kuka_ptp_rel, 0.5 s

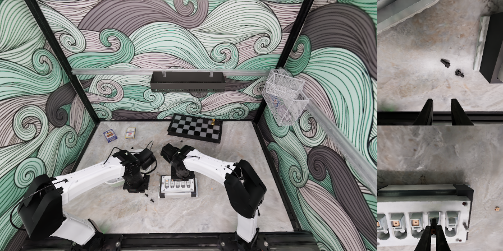R joints 49 105 80 -58 8 47, 257 -45 95, 19 0 -98, 3 -100 1, 7. L joints -38 87 61 -65 0 -39, 193 146 96, -1 0 -100, 0 -100 0, 23. Camera -123 -65 854, 69 -1 -72, 0 -100 1

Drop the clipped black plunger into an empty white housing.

R: PTP_REL {A1 -0.02, A2 0.03, A3 -1.14, A4 1.15, A5 0.00, A6 -0.02}
R: GRIP(0.0)
